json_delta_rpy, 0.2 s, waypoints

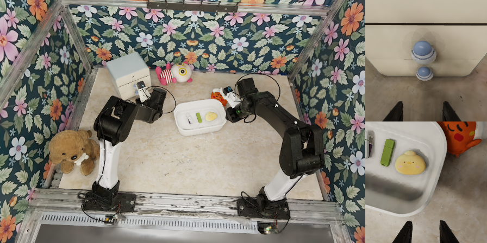R 373 -184 115, 34 22 -92, 53 -85 -1, 30. L 500 241 52, 75 49 -44, 54 -84 -1, 45. Camera -197 30 944, 54 0 -84, 4 -100 2

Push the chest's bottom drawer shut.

{"done": true}
